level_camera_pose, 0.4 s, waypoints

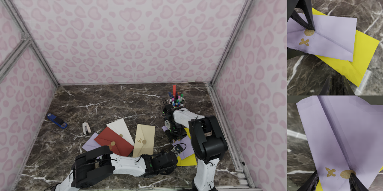R 179 898 398, 14 98 -10, 91 -9 39, 56. L 152 892 294, 57 68 45, 60 3 -80, 19. Camera 917, 0 78 63, 100 0 0
R545724350514598490591491539056 L538723323557568545560503420019

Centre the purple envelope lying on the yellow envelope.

R545724350514598490591491539053 L541720324563564545557501418010
